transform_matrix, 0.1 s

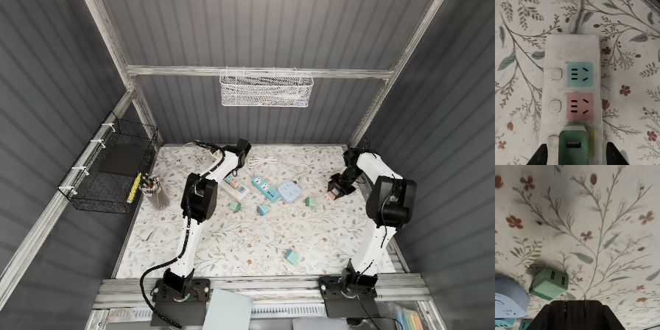R 357 -330 88, -11 25 -96, -86 -52 -3, 39. L 505 184 95, 42 45 -79, 74 -67 1, 47. Camera -112 80 887, 63 -2 -78, -2 -100 1
right matrix: 0.505 -0.856 -0.113 0.357 -0.819 -0.516 0.251 -0.330 -0.273 -0.034 -0.961 0.088; gripper: 0.039
left matrix: 0.522 0.743 0.418 0.505 0.590 -0.669 0.452 0.184 0.616 0.011 -0.788 0.095; gripper: 0.047

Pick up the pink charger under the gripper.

right matrix: 0.435 -0.884 -0.170 0.358 -0.809 -0.467 0.357 -0.285 -0.395 -0.018 -0.919 0.092; gripper: 0.000
left matrix: 0.545 0.715 0.437 0.493 0.593 -0.698 0.402 0.171 0.593 0.040 -0.804 0.115
